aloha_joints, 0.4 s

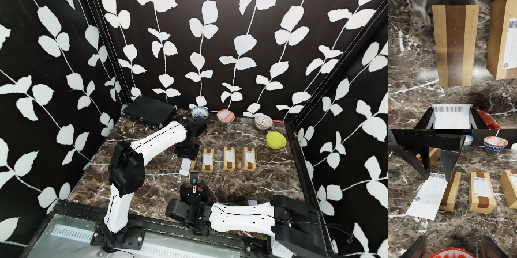R joints 80 100 55 -15 60 55, 209 19 111, 90 7 -43, 9 -100 2, 60. L joints -38 119 107 -77 0 -30, 323 58 113, 0 -1 -100, -13 -99 1, 40. Camera -61 19 797, 64 2 -77, 7 -100 3
[-0.655, 2.079, 1.873, -1.340, -0.002, -0.520, 0.44, 1.403, 1.742, 0.953, -0.256, 1.055, 0.962, 0.66]

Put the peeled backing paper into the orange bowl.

[-0.682, 2.161, 2.016, -1.432, -0.011, -0.658, 0.30, 1.403, 1.742, 0.953, -0.256, 1.055, 0.962, 0.66]
